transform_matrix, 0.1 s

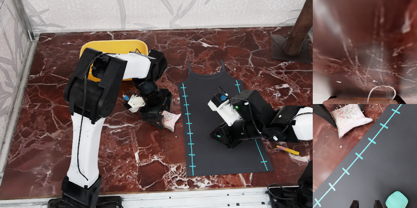R 191 -78 66, 39 50 -77, 63 -76 -17, 19. L 290 72 14, -15 -35 -92, 92 -40 0, 60. Camera -315 130 883, 61 -3 -79, -5 -100 0
right matrix: 0.672 0.632 0.387 0.191 0.422 -0.756 0.501 -0.078 0.609 -0.173 -0.774 0.066; gripper: 0.019
left matrix: 0.367 0.918 -0.150 0.290 0.849 -0.397 -0.350 0.072 -0.380 0.002 -0.925 0.014; gripper: 0.060

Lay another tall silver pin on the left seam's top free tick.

right matrix: 0.472 0.734 0.489 0.218 0.388 -0.670 0.632 -0.032 0.792 -0.109 -0.601 0.068
left gripper: 0.042
